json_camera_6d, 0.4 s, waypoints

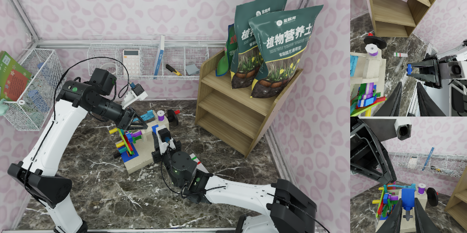R -63 61 710, -44 -71 55, 90 -35 27, 23. L -110 27 684, 77 40 49, 40 30 -87, 27. Camera 879, -1 -64 -77
{"right": {"position": [-0.063, 0.061, 0.710], "rotation": [0.000, -0.610, -0.792, 0.896, -0.353, 0.271], "gripper": 0.023}, "left": {"position": [-0.110, 0.027, 0.684], "rotation": [0.494, -0.866, -0.073, 0.395, 0.298, -0.869], "gripper": 0.027}}

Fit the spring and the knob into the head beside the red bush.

{"right": {"position": [-0.063, 0.060, 0.709], "rotation": [0.001, -0.610, -0.792, 0.895, -0.352, 0.272], "gripper": 0.000}, "left": {"position": [-0.086, 0.027, 0.700], "rotation": [0.464, -0.879, -0.114, 0.375, 0.311, -0.873], "gripper": 0.028}}
